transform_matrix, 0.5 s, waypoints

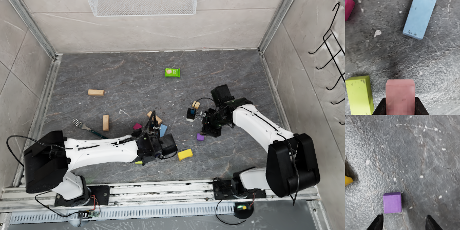R 242 -183 70, 12 36 -93, 97 -25 3, 48. L 151 31 52, 32 -2 -95, -9 -100 -1, 29. Camera -108 -29 862, 47 -3 -88, -4 -100 1
right matrix: 0.218 0.969 0.116 0.242 0.899 -0.245 0.362 -0.183 0.379 0.025 -0.925 0.070; gripper: 0.048
left matrix: 0.943 -0.092 0.319 0.151 -0.091 -0.996 -0.016 0.031 0.319 -0.014 -0.948 0.052; gripper: 0.029

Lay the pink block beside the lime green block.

right matrix: 0.183 0.982 0.048 0.228 0.929 -0.189 0.319 -0.187 0.323 -0.014 -0.946 0.057
left matrix: 0.944 0.003 0.329 0.150 -0.002 -1.000 0.014 0.041 0.329 -0.013 -0.944 0.046; gripper: 0.018
